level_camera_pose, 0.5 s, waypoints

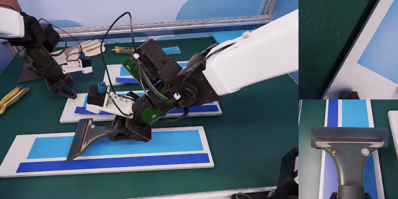R -92 369 259, -71 70 -1, 0 0 100, 28. L -272 437 460, 29 96 2, 53 -15 -83, 7. Camera 462, -2 71 70, 100 3 0
R477592315429570499500500600028 L432609365529596502553485417007

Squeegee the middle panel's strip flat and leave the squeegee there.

R496586322433574500499499600022 L430612363525597499554485417007
